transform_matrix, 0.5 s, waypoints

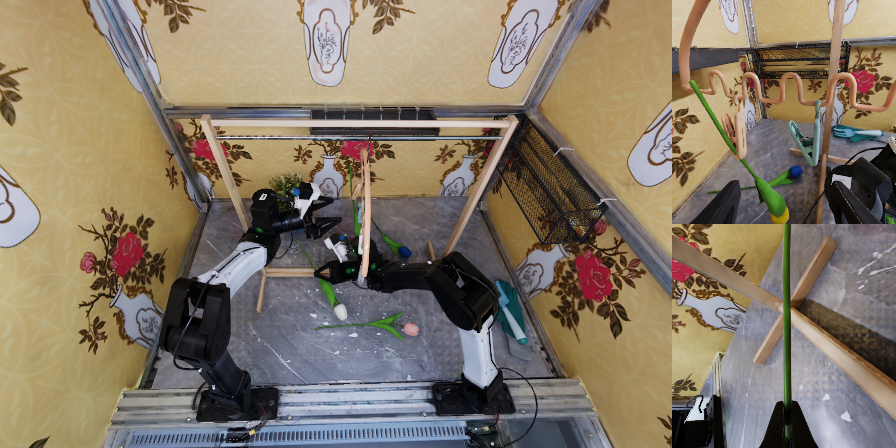R 336 101 94, 15 90 -41, 52 -42 -75, 4. L 401 54 314, 30 -96 -2, -95 -29 -6, 65. Camera -129 62 894, 64 -2 -77, -2 -100 1
right matrix: 0.844 0.516 0.149 0.336 0.098 -0.420 0.902 0.101 0.528 -0.746 -0.405 0.094; gripper: 0.004
left matrix: -0.048 -0.954 0.295 0.401 -0.037 -0.294 -0.955 0.054 0.998 -0.056 -0.022 0.314; gripper: 0.065

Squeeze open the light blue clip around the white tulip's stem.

right matrix: 0.738 0.651 0.178 0.358 0.067 -0.334 0.940 0.038 0.672 -0.682 -0.290 0.147; gripper: 0.000
left matrix: -0.050 -0.954 0.295 0.401 -0.037 -0.294 -0.955 0.054 0.998 -0.059 -0.020 0.314; gripper: 0.066
